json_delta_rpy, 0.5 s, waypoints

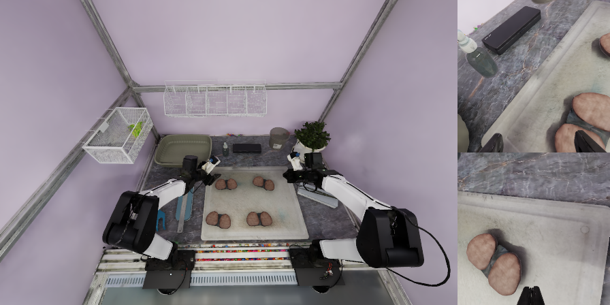R 351 -244 108, 51 35 -79, 19 -94 -29, 0. L 382 128 109, 55 -62 -56, -79 -60 -12, 61. Camera -52 57 795, 63 0 -77, -1 -100 -1

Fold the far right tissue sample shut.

{"right": {"position": {"x": -24.1, "y": 28.2, "z": -5.6}, "rotation": {"roll": 9.5, "pitch": 13.3, "yaw": 10.5}}, "left": {"position": {"x": -8.9, "y": -82.1, "z": -8.7}, "rotation": {"roll": 3.8, "pitch": 6.6, "yaw": -26.5}, "grip": 0.67}}
